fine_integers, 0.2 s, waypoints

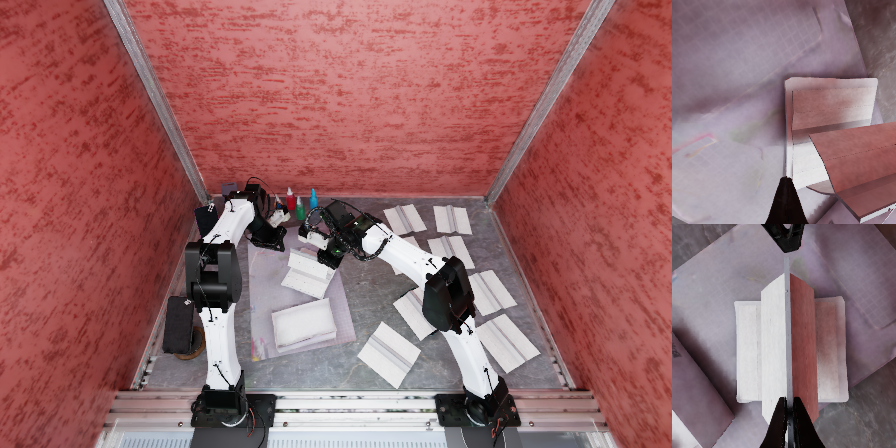R 380 95 111, 16 46 -87, 92 -38 -3, 3. L 437 226 86, 4 -39 -92, -36 -87 35, 0. Camera -118 62 891, 63 -1 -77, 0 -100 1
38014,9481,11097,-23161,-15296,-5737,266,43706,22600,8609,27078,-4893,1588,0

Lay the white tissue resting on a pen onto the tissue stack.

38057,9427,10259,-23145,-15298,-5822,0,43701,22600,8600,27078,-4891,1569,0
